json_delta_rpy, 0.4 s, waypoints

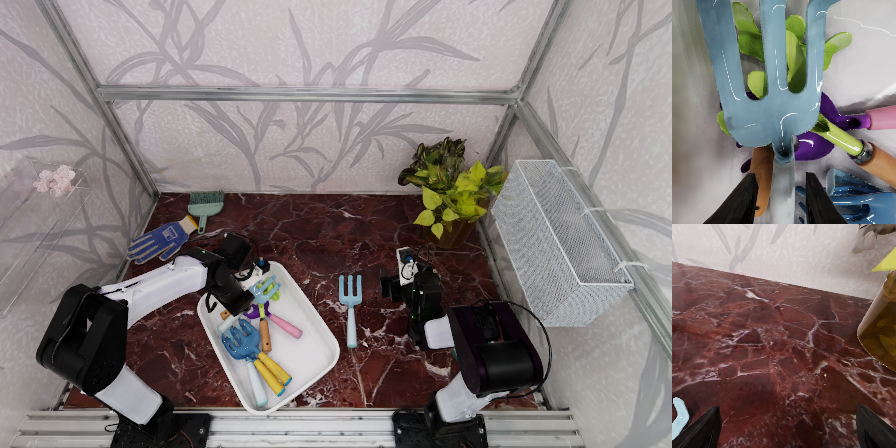R 377 -252 82, 92 16 -36, 21 -97 11, 94. L 284 173 56, 14 -9 -99, -68 -73 -3, 35. Camera -135 -66 884, 64 -1 -77, 0 -100 1

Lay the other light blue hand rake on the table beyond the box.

{"right": {"position": {"x": 0.1, "y": 0.0, "z": 0.1}}, "left": {"position": {"x": 4.1, "y": -6.7, "z": -17.9}, "rotation": {"roll": 0.0, "pitch": -0.3, "yaw": -1.2}, "grip": 0.39}}
